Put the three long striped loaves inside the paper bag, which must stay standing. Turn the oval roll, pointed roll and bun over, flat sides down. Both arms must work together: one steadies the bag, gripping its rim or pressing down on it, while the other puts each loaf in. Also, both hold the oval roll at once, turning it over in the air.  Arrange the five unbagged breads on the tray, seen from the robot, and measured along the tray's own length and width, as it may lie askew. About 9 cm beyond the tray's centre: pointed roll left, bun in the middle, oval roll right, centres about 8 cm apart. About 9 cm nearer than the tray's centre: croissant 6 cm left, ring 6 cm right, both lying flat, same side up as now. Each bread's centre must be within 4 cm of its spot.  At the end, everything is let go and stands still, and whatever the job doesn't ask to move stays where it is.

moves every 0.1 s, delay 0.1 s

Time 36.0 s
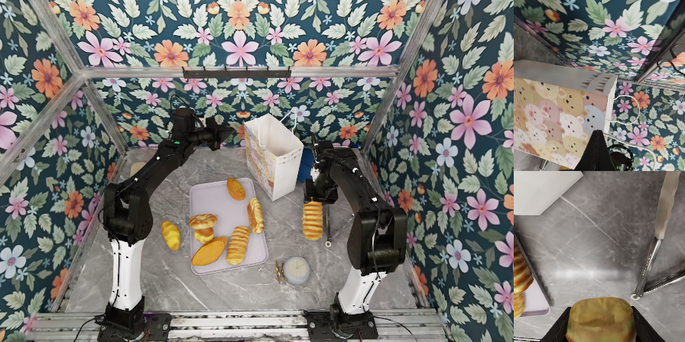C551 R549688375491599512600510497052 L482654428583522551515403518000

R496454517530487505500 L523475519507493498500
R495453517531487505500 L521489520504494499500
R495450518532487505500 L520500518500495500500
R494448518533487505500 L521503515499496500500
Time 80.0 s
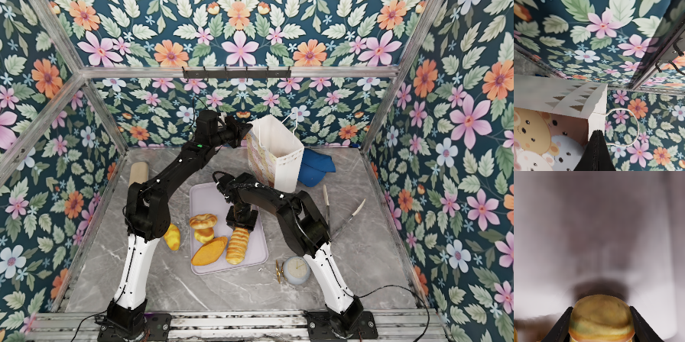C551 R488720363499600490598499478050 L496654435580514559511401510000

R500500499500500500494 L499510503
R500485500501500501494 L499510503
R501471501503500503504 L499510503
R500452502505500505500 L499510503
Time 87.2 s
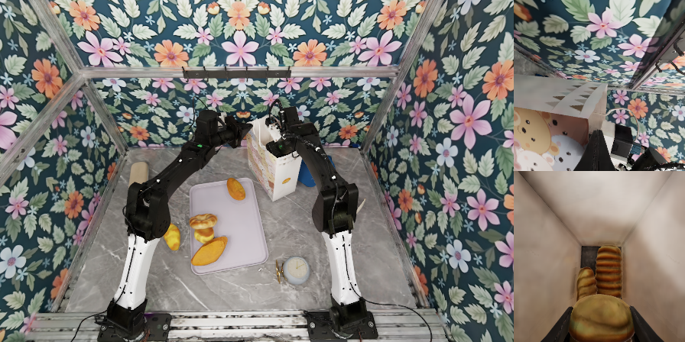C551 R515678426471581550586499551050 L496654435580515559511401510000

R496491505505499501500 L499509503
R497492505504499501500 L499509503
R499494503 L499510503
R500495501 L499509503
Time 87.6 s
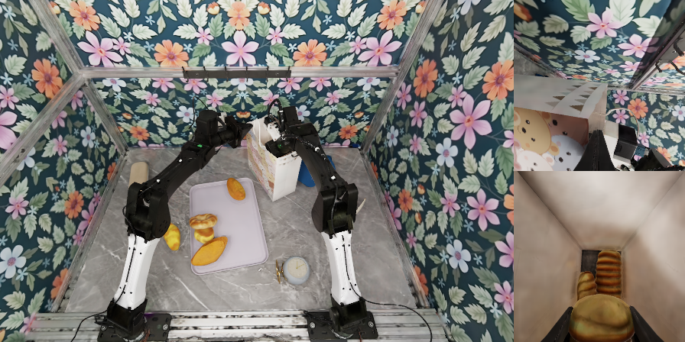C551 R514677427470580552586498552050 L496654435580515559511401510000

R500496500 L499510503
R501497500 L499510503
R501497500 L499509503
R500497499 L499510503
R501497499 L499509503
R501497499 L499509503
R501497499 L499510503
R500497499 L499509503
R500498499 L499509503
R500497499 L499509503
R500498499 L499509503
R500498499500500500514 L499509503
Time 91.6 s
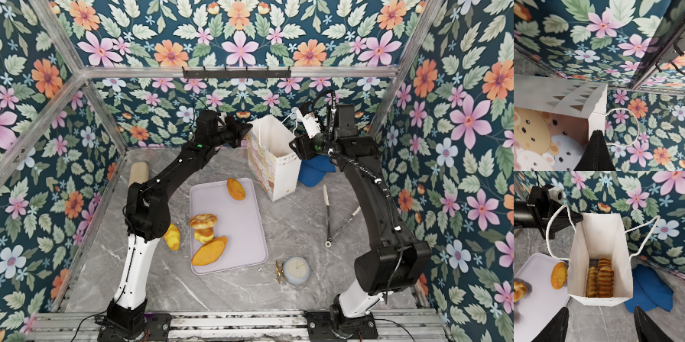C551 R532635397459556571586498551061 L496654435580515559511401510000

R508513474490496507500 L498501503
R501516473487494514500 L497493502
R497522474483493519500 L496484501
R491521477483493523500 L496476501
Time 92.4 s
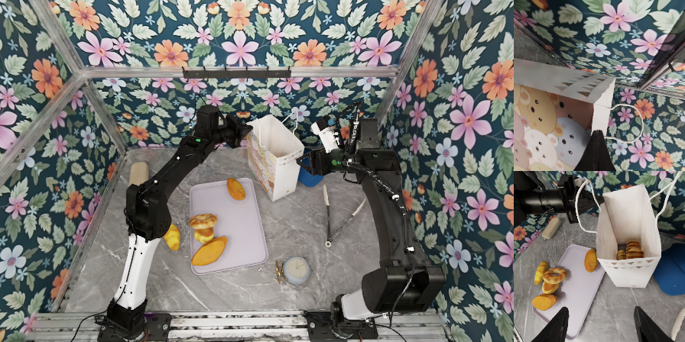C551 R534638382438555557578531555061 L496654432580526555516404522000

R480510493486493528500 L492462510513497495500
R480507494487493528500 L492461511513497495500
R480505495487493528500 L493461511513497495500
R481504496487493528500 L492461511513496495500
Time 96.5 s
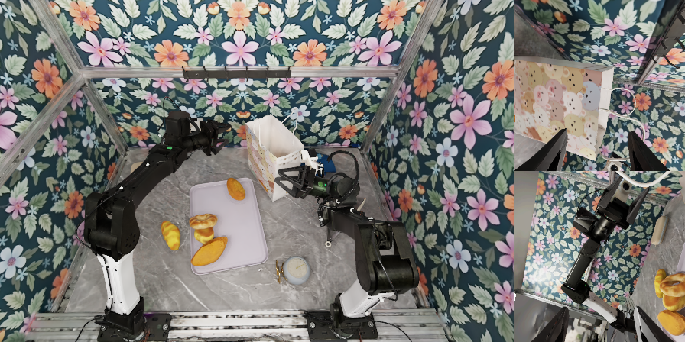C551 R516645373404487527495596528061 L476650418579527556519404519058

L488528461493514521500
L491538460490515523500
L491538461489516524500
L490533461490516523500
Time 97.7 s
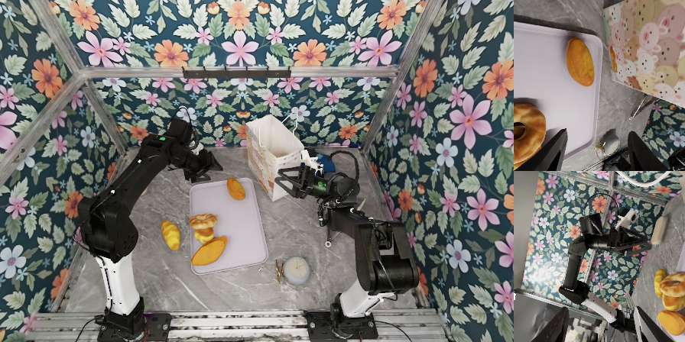C551 R516645373404487526495596528061 L465673390557580517578441521058

L485546460485514526500
L485544462485513525500
L487537470487510520500
L487534472487509518500
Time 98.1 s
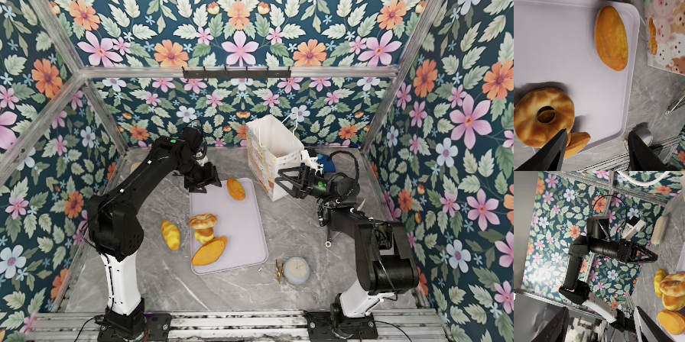C551 R516645373404488526495596528061 L463682382539592504590460516058

L487532474487508517500
L488532473487508516500
L490530474487507514500
L491526476488506512500
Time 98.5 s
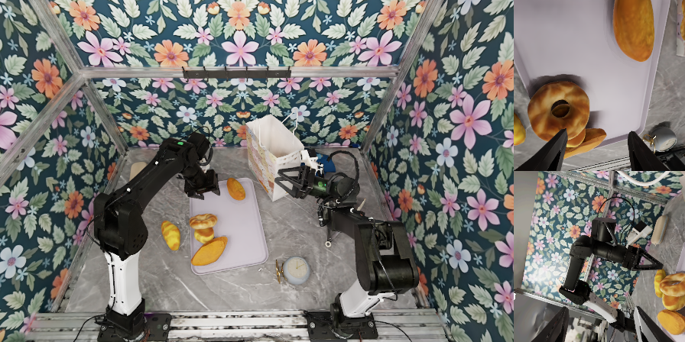C551 R516645373404488526495596528061 L461687378528596498595472511058

L490525478489505511500
L490525478488504511500
L491525477488504511500
L491525477488504510500
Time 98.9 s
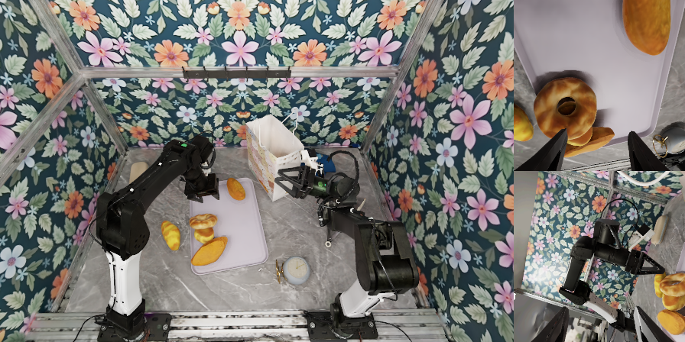C551 R516645373404488526495596528061 L460689375522597495597478509058

L492524477488504510500
L492522479489504509500
L493519482489503507500
L493518483490503506500
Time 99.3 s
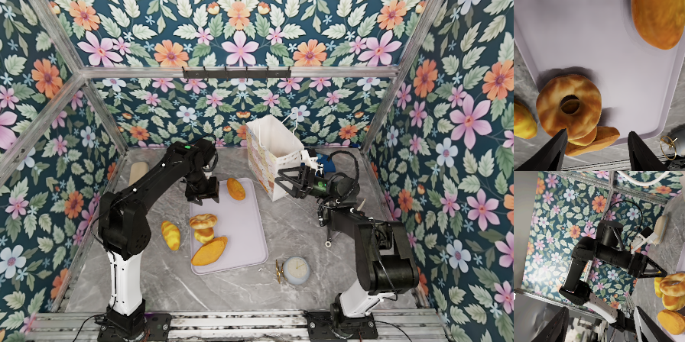C551 R516645373404488526495596528061 L460691374518598493598482507058

L493517483490502506500
L493517484490502506500
L493517483490502506500
L494515485491502505500
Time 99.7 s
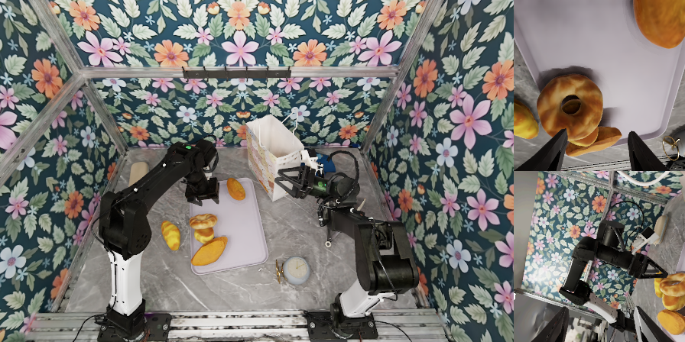C551 R516645373404488526495596528061 L459692373516598491598484507058

L496509489494501503500
L498502494497501501500
L500499498
hold
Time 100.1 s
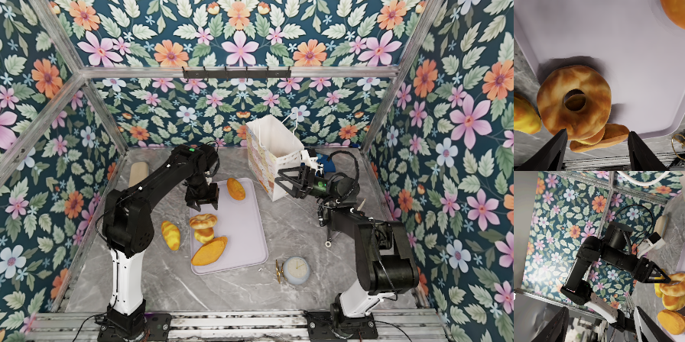C551 R516645373404488526495596528061 L458696370513598484599488506058

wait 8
L501512500498499501500
L501525500495499502500
L500525500495499503500
L500530497493499504500
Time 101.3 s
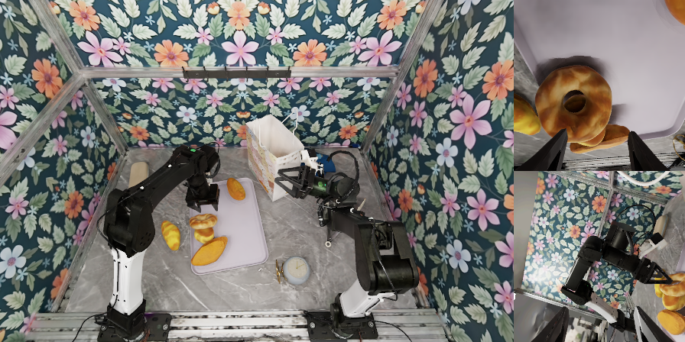C551 R516645373404488526495596528061 L458698370512598482599489506058

L499527496492499504500
L499525495493499504500
L499523495493499504500
L499516496495499503500
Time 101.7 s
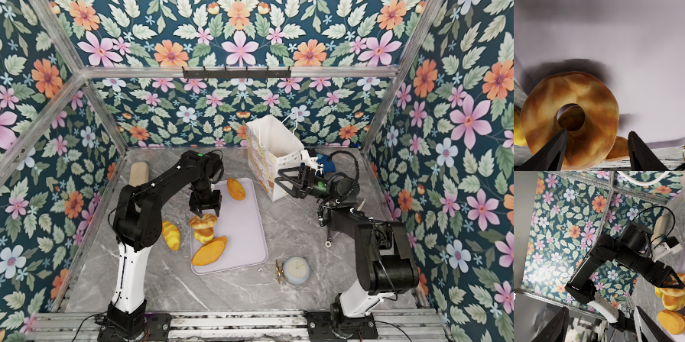C551 R516645373404488526495596528061 L458707369508596474600493506058

L499512496495499503500
L499510496496498503500
L499510496495498503500
L498509496495498503500
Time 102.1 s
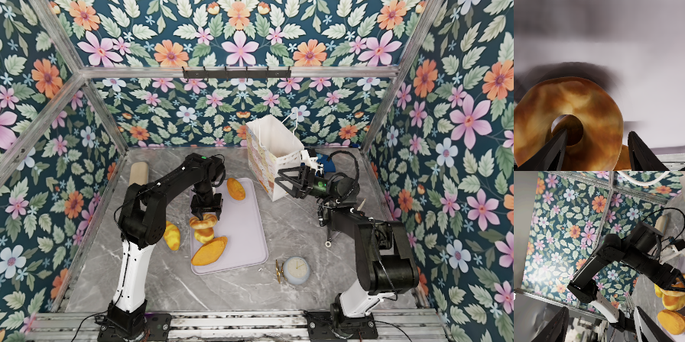C551 R516645373404488526495596528061 L459711368506595471600495506058

L498509496495498504500
L498507496495498503500
L498504496496498503500
L498502496497498503500
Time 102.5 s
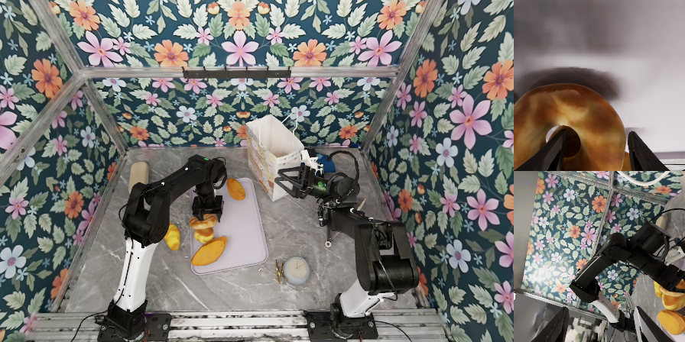C551 R516645373404488526495596528061 L459714367505594468600497506058

L498501496498498502500
L498500497498498502500
L498500497498498502500
L498500497498498502500
L498500497498499502500
L498500498
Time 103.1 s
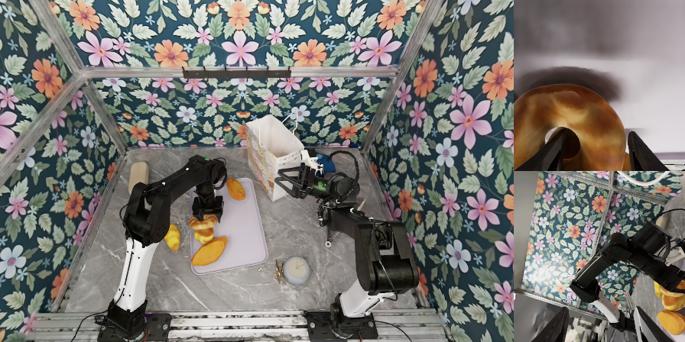C551 R516645373404488526495596528061 L459714367505594467600498507058

L498500498
hold
hold
hold
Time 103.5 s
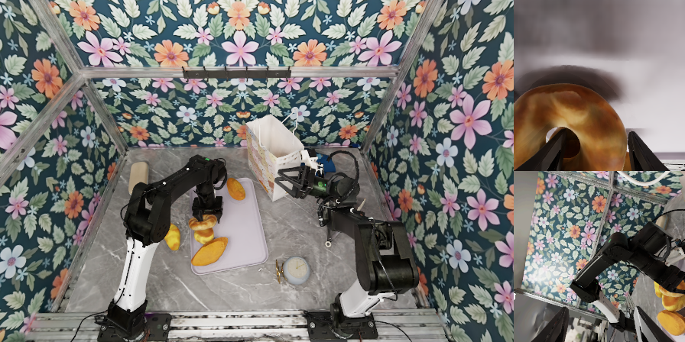C551 R516645373404488526495596528061 L458714366504594465600499508058

hold
L500500500500500500495
L500500500500500500495
L501500500500500500490
L501500500500500500490
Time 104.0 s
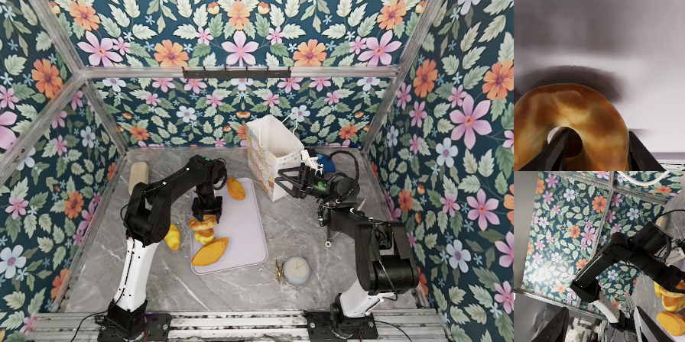C551 R516645373404488526495596528061 L458714366503594465600499508052

L501500500500500500490
L501500501500500500490
L500500501500500500490
L500500501500500500490
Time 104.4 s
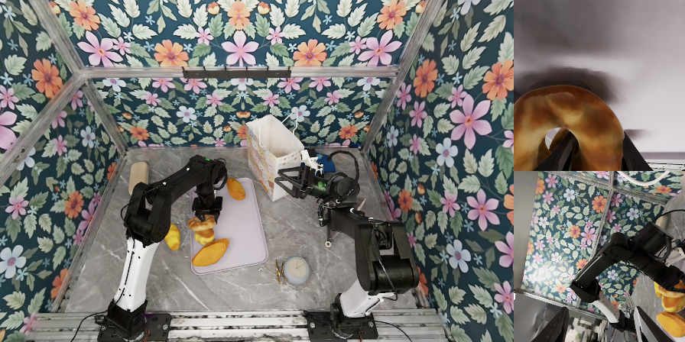C551 R516645373404488526495596528061 L458714366503594465600499507038

L500500501500500500490
L500500501500500500490
L500500500500500500490
L500500500500500500495
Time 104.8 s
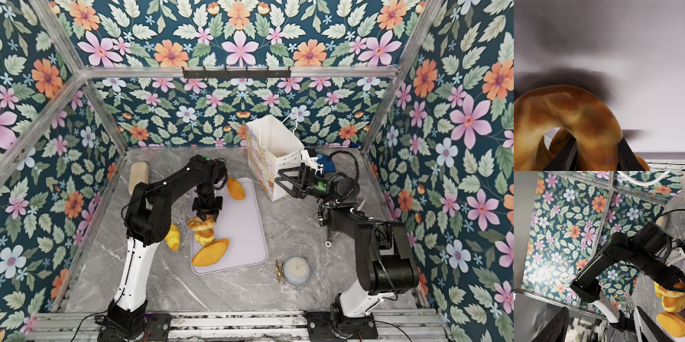C551 R516645373404488526495596528061 L458714366503594465600500507031

L500500500500500500495
L500488502505500497495
L500476503509500495505
L505461503515500492500
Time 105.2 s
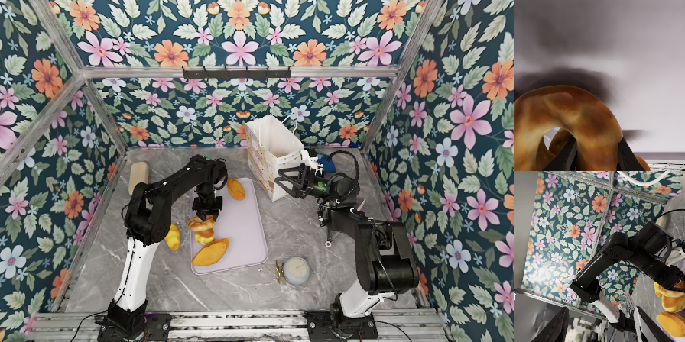C551 R516645373404488526495596528061 L458714366503594465600499507031

L511445503522500490500
L525450499525500492500
L537464494524500495500
L542481491521500498500
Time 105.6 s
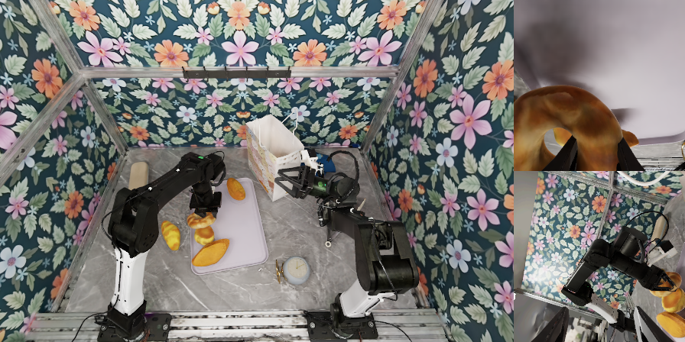C551 R516645373404488526495596528061 L462702364508598481600493506031

L542493491518498500500
L539494493519496500500
L539490495521495500500
L527486501518496498500
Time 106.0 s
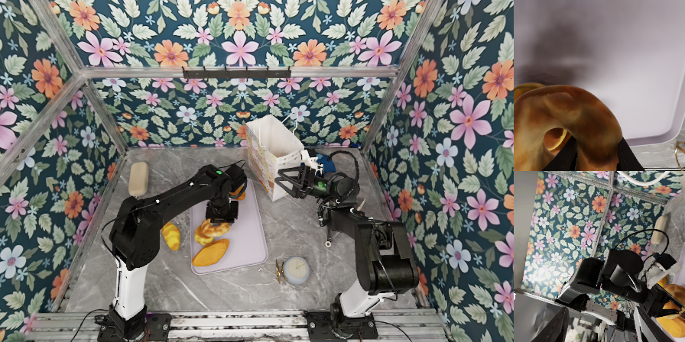C551 R516645373404488526495596528061 L476702357504600492600496502031

L528485501518496497500
L529486499518496498500
L535486496520496499500
L539496493519497499500
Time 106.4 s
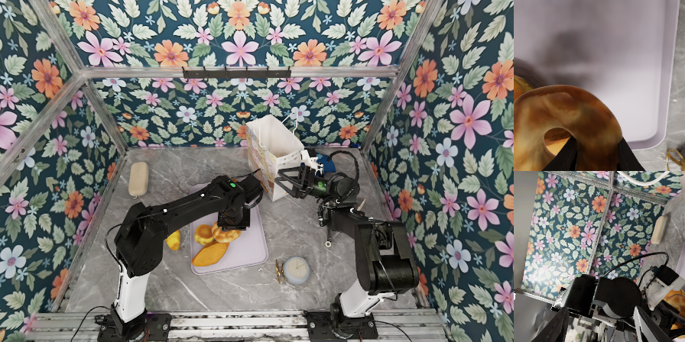C551 R516645373404488526495596528061 L483702354501600502600499502031

L538507497518496498500
L527511506515495497500
L516522512512495498500
L507525514509496498500
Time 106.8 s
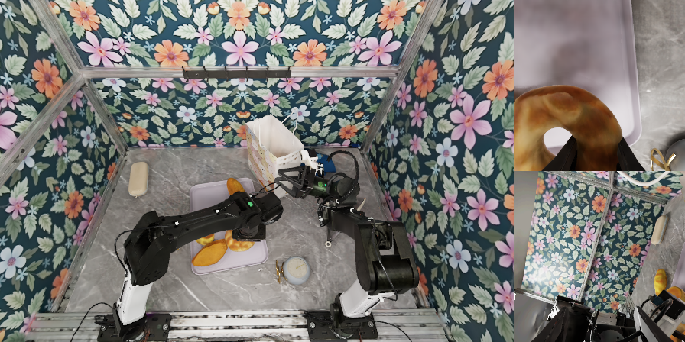C551 R516645373404488526495596528061 L496704348500599516600500501031

L504525514507497498500
L505521513506498497500
L505517513506499497500
L504514512505499497500
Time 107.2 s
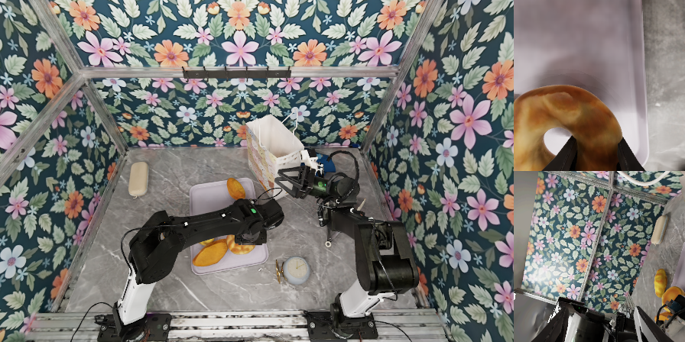C551 R516645373404488526495596528061 L496711349499598519600501503031

L503512512505499497500
L503511511504499498500
L502510510504499498500
L502510509504499498500
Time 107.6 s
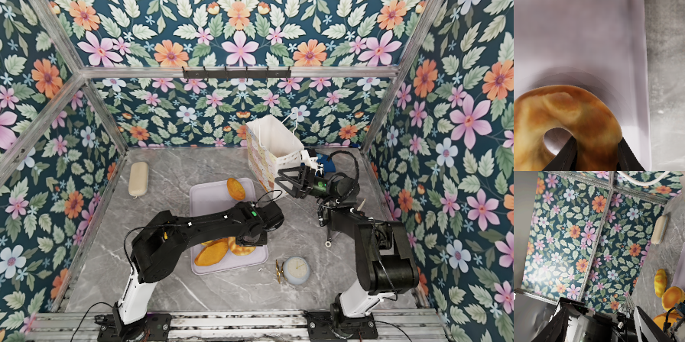C551 R516645373404488526495596528061 L497715349499598519600500503031

L501510509504499498500
L501508509504500498500
L501505509504499498500
L501503508504500498500
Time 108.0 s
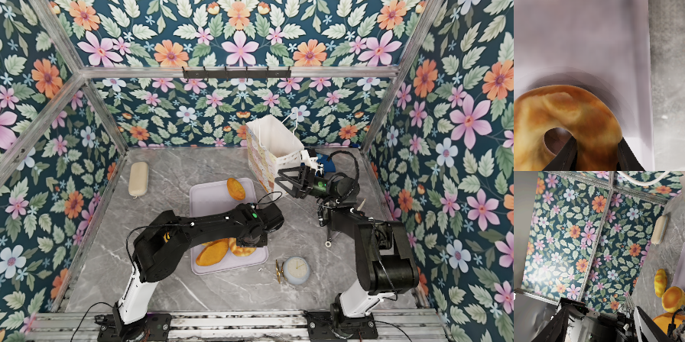C551 R516645373404488526495596528061 L497717350500598519600500503031

L501502508504500499500
L500502508504500499500
L500502508504499499500
L500501506503500499500
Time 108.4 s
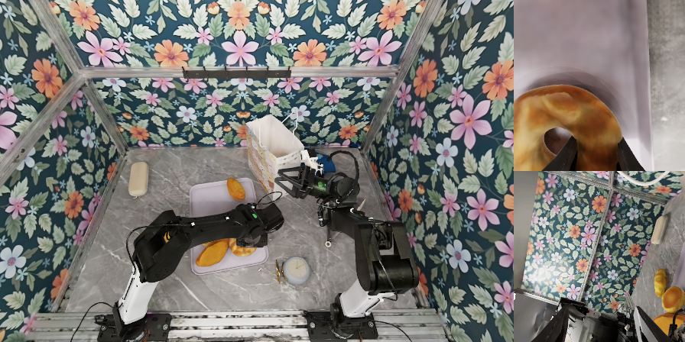C551 R516645373404488526495596528061 L497718350500598521600499503031

L500500505
L500499504
L500499503
hold
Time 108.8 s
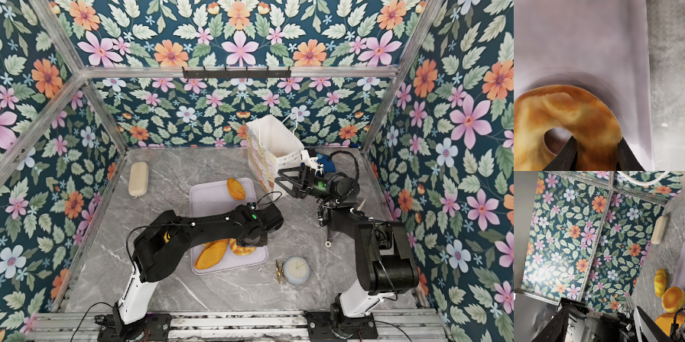C551 R516645373404488526495596528061 L497718351501597523600498504031

hold
hold
hold
L500499499500500500522
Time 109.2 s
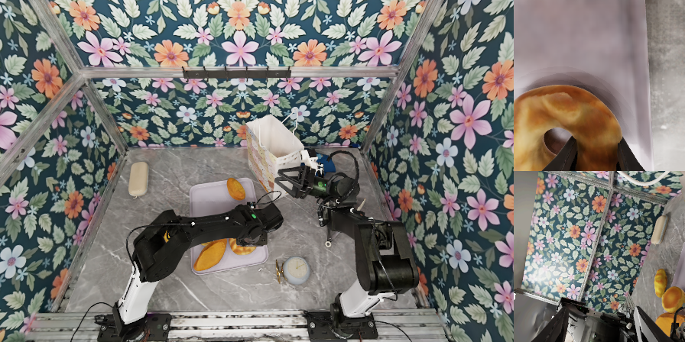C551 R516645373404488526495596528061 L497718352501597523600498504031

L500499499500500500522
L500499499500500500514
hold
hold
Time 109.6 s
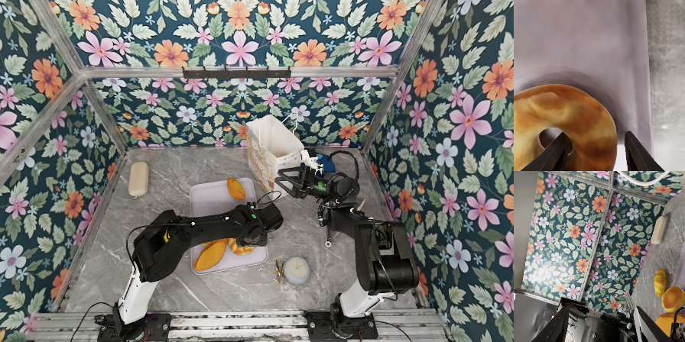C551 R516645373404488526495596528061 L497718352501597523600498504052

hold
L500487496
L500475492
L498458494500498499500
L498440499501497497500
L498440515502493493500
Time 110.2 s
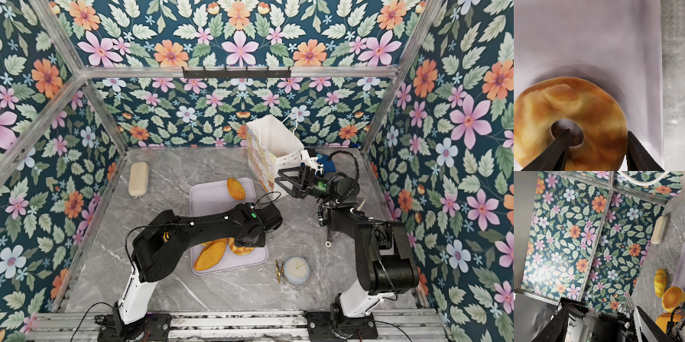C551 R516645373404488526495596528061 L495715350498598521600502504052

L493451527502490492500
L487468532500489493500
L483479536499488493500
L487481536498489492500
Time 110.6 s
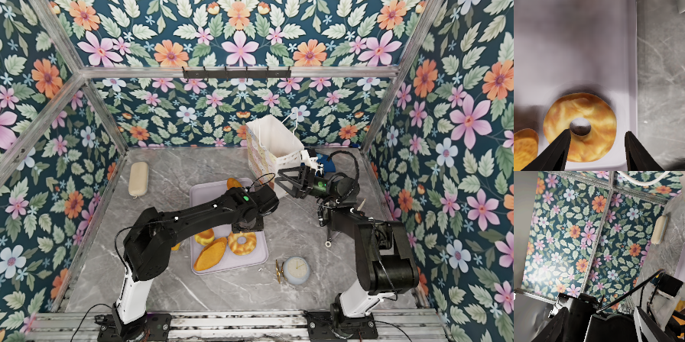C551 R516645373404488526495596528061 L492703359501597524599496512052

L493482535499490491500
L495484537498491491500
L494490537497491492500
L493495535496491492500
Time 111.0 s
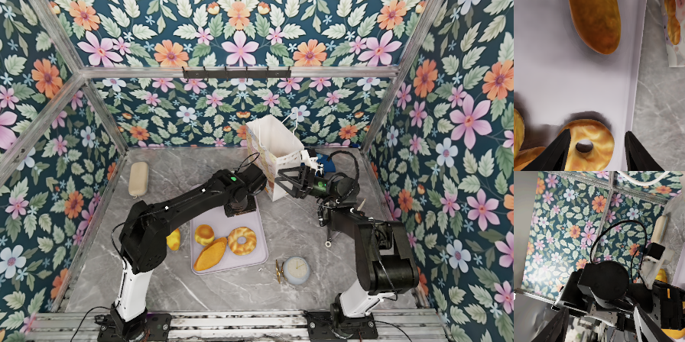C551 R516645373404488526495596528061 L487696372505596527596488524052

L492496535497491492500
L493494536497491492500
L495493536498491491500
L495498535497491491500
